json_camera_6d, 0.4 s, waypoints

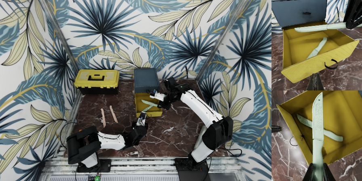R 161 103 829, -38 45 81, 40 -70 59, 17. L 52 188 828, 33 -52 79, 93 30 -19, 3. Camera 902, 1 -62 -78
{"right": {"position": [0.161, 0.103, 0.829], "rotation": [-0.832, -0.547, -0.089, 0.400, -0.705, 0.586], "gripper": 0.017}, "left": {"position": [0.052, 0.188, 0.828], "rotation": [0.136, -0.803, -0.580, 0.935, 0.298, -0.194], "gripper": 0.003}}

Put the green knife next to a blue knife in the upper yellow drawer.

{"right": {"position": [0.121, 0.069, 0.849], "rotation": [-0.746, -0.665, 0.038, 0.588, -0.630, 0.507], "gripper": 0.000}, "left": {"position": [0.052, 0.188, 0.828], "rotation": [0.136, -0.803, -0.580, 0.935, 0.297, -0.193], "gripper": 0.002}}
